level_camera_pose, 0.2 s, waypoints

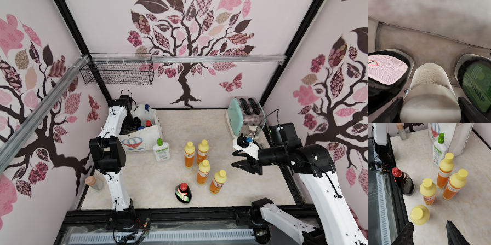R 200 533 262, -72 65 23, 31 1 95, 44. L -302 708 528, -5 99 12, 96 2 28, 66. Camera 856, 0 76 64, 100 0 0
R550633315428565523531501595044 L425677382495599512596502528066

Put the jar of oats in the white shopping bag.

R550633315428565523531501595045 L426676380497599511596500528026
